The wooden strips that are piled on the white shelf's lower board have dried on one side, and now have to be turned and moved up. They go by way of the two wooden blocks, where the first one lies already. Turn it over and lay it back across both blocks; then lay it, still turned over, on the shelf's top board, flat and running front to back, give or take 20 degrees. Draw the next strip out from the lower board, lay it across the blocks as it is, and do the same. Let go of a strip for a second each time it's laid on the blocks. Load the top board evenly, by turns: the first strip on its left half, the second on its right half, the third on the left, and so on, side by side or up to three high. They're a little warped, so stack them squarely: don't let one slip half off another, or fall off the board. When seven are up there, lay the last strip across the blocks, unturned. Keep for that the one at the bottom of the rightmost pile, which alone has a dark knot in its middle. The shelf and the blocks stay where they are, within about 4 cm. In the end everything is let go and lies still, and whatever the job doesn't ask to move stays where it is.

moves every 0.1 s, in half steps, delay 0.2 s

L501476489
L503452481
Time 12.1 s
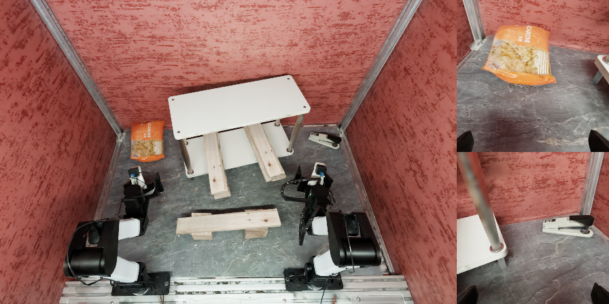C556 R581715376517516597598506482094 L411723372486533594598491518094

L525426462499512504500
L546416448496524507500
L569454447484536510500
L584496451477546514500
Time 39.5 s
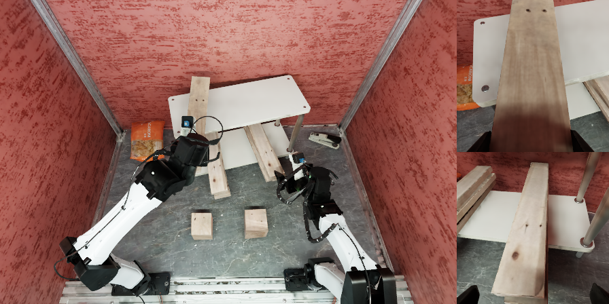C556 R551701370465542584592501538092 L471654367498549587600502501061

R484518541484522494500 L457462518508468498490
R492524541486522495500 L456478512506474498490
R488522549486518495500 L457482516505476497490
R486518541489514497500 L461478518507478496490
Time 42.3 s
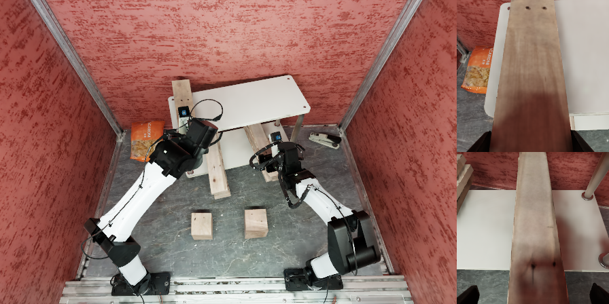C556 R539705389478556579596500527092 L465659374480557580597502522061

L504492501503500497526
L506494500503502497518
L510500497499504496500
L510502497497506497500
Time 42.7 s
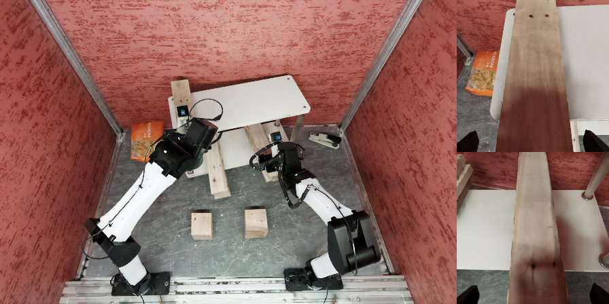C556 R539705389478556579596500527092 L464657375478554581597503525086

L509504496495506497500
L509504496497506497500
L509504496497506497500
L507504496497504497500
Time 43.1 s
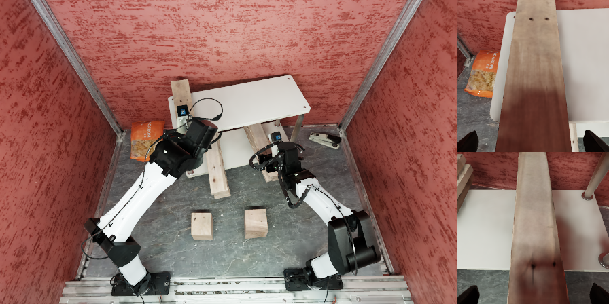C556 R539705389478556579596500527092 L464657375478554581597502524086

L505504495
L503502495
hold
hold
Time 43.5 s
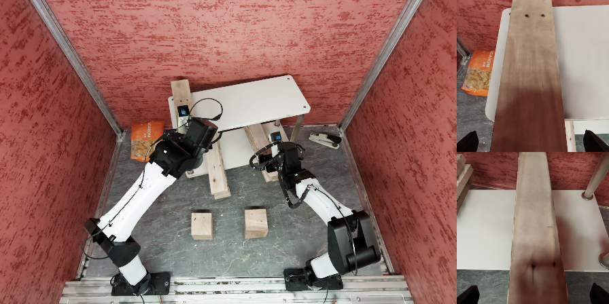C556 R539705389478556579596500527092 L465658375481555581597501523086

hold
L497500497
hold
L498504499
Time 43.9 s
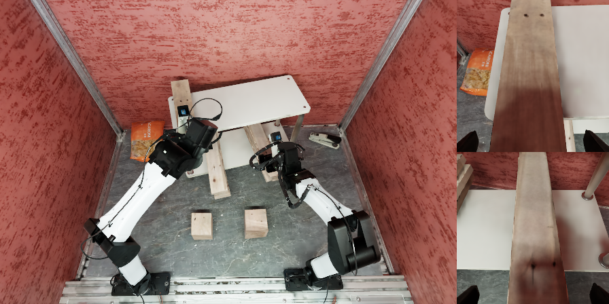C556 R539705389478556579596500527092 L465657375481555581597500523086

L498504501
hold
hold
hold
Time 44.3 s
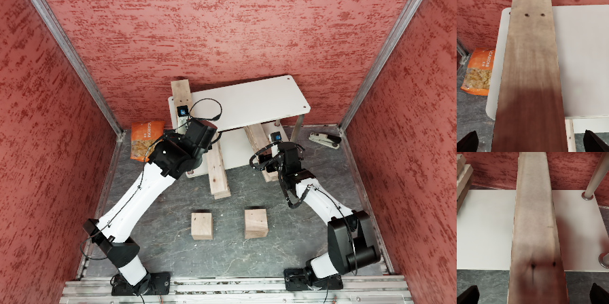C556 R539705389478556579596500527092 L465657375481555581597501523086

R500526508500498500500 L502490493502500501508
R501550518502496499500 L502480485505500503508
R498568523 L500464469509500504500
R498572523 L495448456514498505500
R496536518507496502500 L475448436513496503500
R495502514509496504500 L458460426509492502500
